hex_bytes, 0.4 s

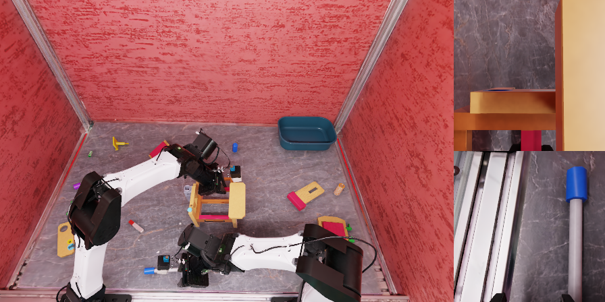R -113 826 193, -59 80 -14, -12 9 99, 34. L 5 765 455, 58 82 2, -4 5 -100, 12. Camera 872, 2 78 63, 100 -2 0

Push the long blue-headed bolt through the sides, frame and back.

8057FA8038068037F49A47D18108C480C7957B8FFF
